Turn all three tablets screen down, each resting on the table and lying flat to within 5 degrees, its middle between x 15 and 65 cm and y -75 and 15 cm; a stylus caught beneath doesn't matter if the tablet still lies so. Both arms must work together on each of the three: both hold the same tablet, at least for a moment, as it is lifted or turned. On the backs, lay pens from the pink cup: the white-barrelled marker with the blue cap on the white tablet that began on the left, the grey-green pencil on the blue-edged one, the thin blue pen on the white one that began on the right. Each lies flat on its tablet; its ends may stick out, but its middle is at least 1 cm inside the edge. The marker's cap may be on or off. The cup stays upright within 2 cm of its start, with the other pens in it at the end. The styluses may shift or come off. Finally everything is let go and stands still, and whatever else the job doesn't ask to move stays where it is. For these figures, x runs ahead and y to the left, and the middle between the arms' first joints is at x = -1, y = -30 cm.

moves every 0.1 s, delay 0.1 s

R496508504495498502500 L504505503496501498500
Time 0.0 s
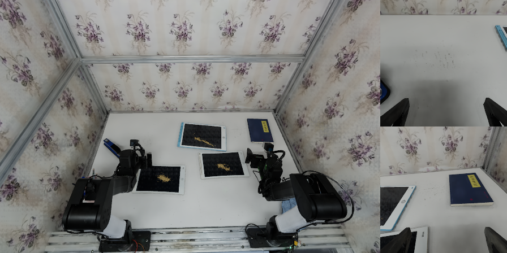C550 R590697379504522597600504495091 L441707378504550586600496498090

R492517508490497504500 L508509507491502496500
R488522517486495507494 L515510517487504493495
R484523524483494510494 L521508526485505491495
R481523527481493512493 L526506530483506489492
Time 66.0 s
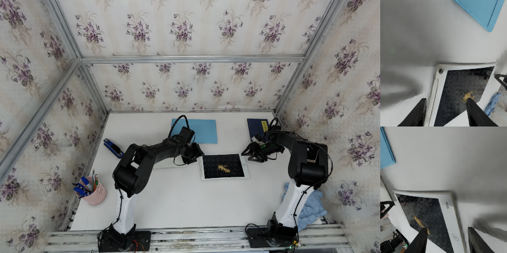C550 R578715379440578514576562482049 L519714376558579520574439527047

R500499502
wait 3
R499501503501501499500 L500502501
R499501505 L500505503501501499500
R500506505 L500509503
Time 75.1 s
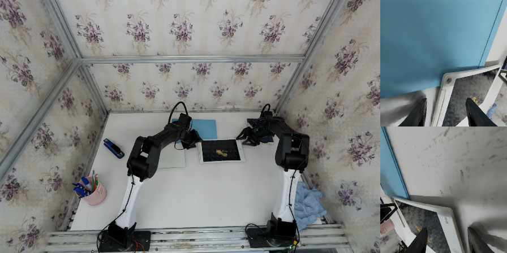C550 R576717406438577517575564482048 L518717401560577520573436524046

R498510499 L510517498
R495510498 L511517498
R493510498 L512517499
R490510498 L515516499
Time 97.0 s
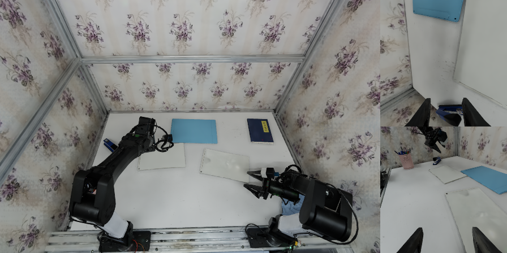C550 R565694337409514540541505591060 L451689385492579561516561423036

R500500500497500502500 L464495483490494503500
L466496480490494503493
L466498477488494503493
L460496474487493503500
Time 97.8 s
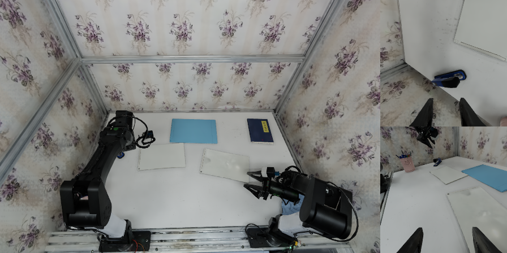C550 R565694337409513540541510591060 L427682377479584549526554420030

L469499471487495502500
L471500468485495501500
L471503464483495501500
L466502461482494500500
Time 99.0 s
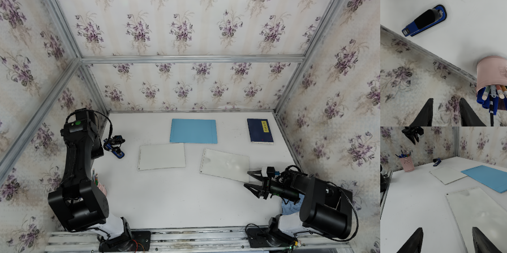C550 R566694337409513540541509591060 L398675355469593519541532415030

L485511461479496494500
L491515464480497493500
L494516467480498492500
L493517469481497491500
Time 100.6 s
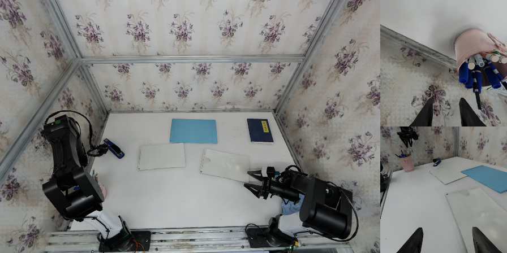C550 R566694337409513540541509591060 L387680341477597493551506414030

L505509486491499494500
L505509486491499494500
L505508488492499495500
L505505491494500497500
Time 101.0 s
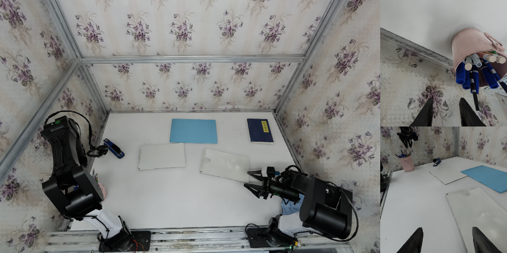C550 R566694337409513540541509591060 L387681339479597489552502414030

L504502494496500498500
L502500496
L501500498
hold
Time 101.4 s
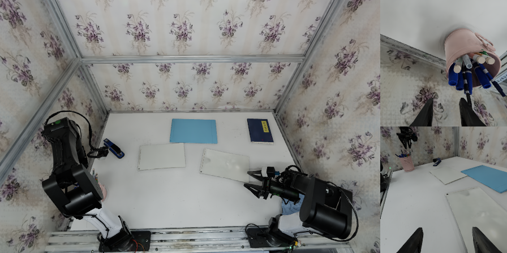C550 R566694337409513540541509591060 L388682337482597485552496414030

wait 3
L500506498498500499500
L501512495494500497500
L501519493492500496500
L501524491491500495500
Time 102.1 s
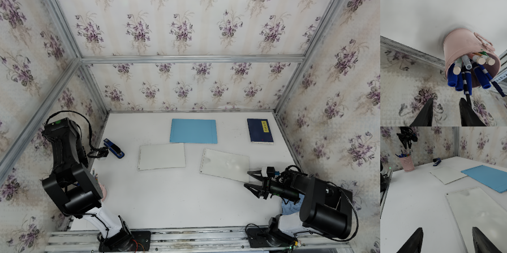C550 R566694337409513540541509591060 L388683337483597483552494415030

L502518491494500496500
L501516492496500498500
L500515495
L500515495498501499500
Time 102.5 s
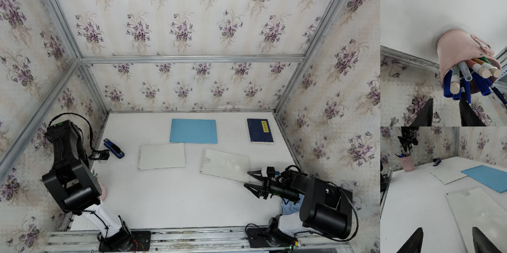C550 R566694337409513540541509591060 L388688335486596476552486415030

L500513495
L500509496
L500507497
L500504498500500500495
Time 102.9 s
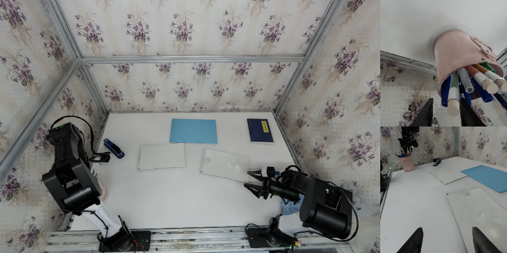C550 R566694337409513540541509591060 L388690334487596475551485415030

L500504498500500500495
L501504498500500500494
L501504498500500500494
L501503498500500500494
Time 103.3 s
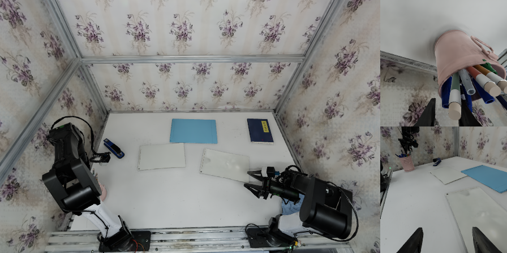C550 R566694337409513540541509591060 L388691334487596475551485415022

L500501499500500500494
L500499499500500500494
L500499500500500500494
L500499500500500500495
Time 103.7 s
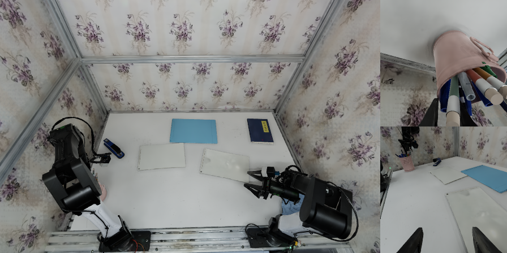C550 R566694337409513540541509591060 L389692334487596474551484416017

L500498500500500500495
L500495499502502501507
L501491499503504501500
L502488498504504502500
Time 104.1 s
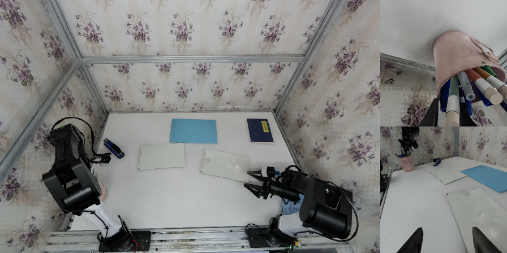C550 R566694337409513540541509591060 L388691334487596475550485415017

L503486497505504502500
L503490497503503502500
L502495499
hold
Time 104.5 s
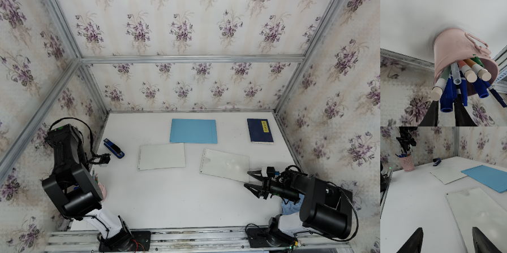C550 R566694337409513540541509591060 L389688333484597479548489413017

hold
hold
L502496499501503500508
L503491498503506501500
L504480496505510501500
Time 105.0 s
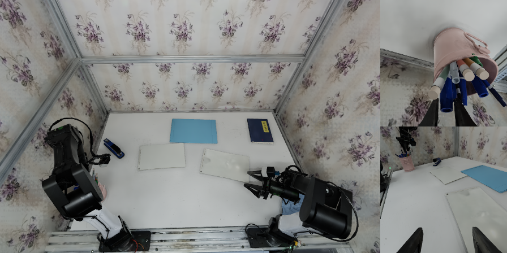C550 R566694337409513540541509591060 L389688332483597480546489412017

L505471495507514502500
L506461494508517503500
L506454493509519504500
L507448491511519506500
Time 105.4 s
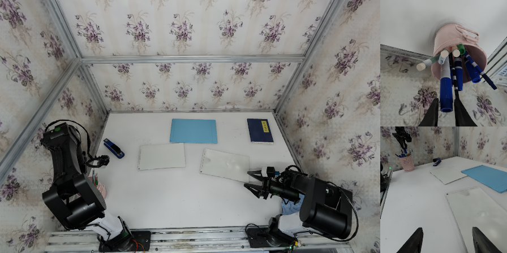C550 R566694337409513540541509591060 L390678331476597490533499406017

L508444490514518507500
L510444488516513509500
L510444489518509510500
L508453497520503509500
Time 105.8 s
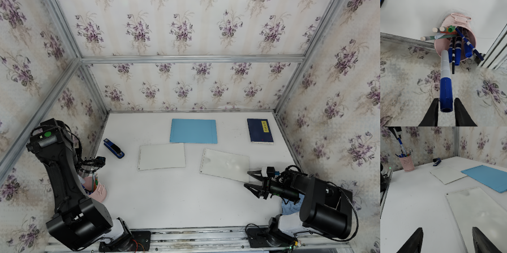C550 R566694337409513540541509591060 L391663327467594508520515403017

L506461506523498508500
L505475521524494504500
L503484534527491501500
L504497547528489497500
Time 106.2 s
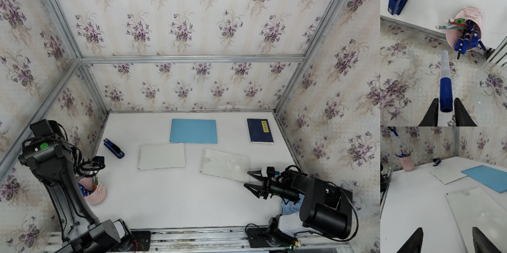C550 R566694337409513540541509591060 L394652327458587526520537409017

L506505554529488494500
L504502546524490494500
L506501545525490493500
L510501547526490492500
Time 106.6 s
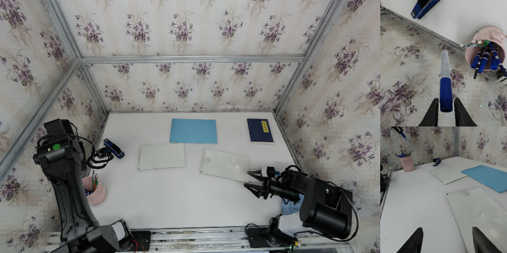C550 R566694337409513540541509591060 L396657338460584537530550419017

L510503542524491492500
L515503544525492490500
L516502545526491489500
L515500541524492490500
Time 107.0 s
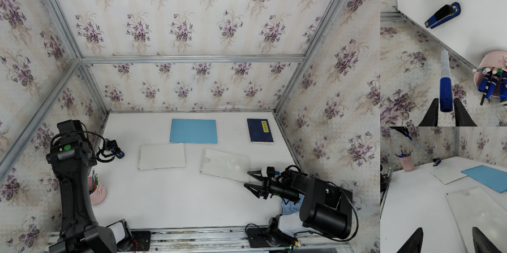C550 R566694337409513540541509591060 L401663347464581546540558429017

L520501542524492488500
L522501542526492486500
L520500537523493487500
L523500537524493485500
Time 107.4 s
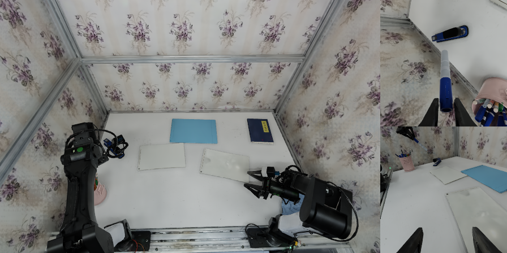C550 R566694337409513540541509591060 L408670355469578555551562440017

L526498538525493484500
L525497534523494485500
L528497532523494483500
L530497532524494481500
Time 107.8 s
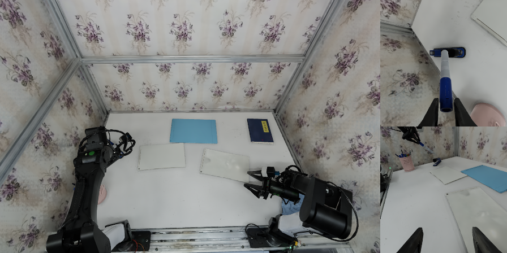C550 R566694337409513540541509591060 L415675361475574562562561452017

L526495528521495484500
L530496527521496481500
L533495527522495479500
L529493524520496482500
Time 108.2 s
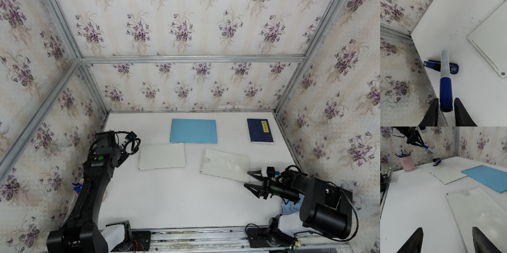C550 R566694337409513540541509591060 L424681366483570570573556462017

L533494522519496480500
L534492521521496477500
L528491518518497480500
L533492515517497478500
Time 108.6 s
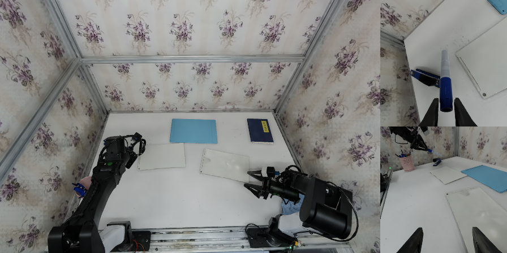C550 R566694337409513540541509591060 L434687367492566575583546468017

L537490515519497475500
L530489514517498480500
L533491510516499477500
L535488510516498474500
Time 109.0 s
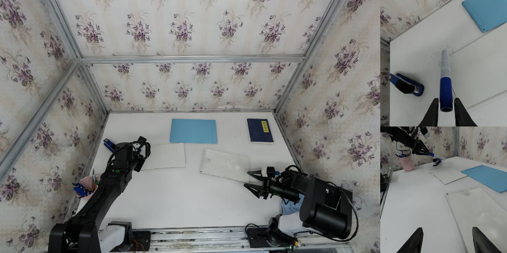C550 R566694337409513540541509591060 L442691368501561579591533474017

L542493504516499470500
L547494501516501468500
L533486505515500475500
L528483510515500478500
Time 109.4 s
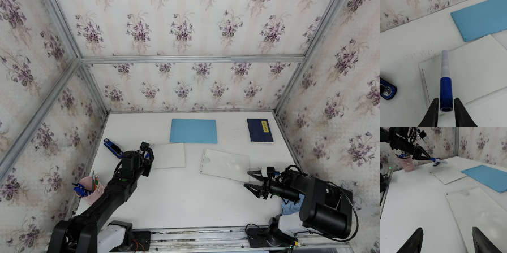C550 R566694337409513540541509591060 L454698364514556581596513475017

L527483514516501480500
L525495516514502484500
L523505519512503488500
L516505522512502491500
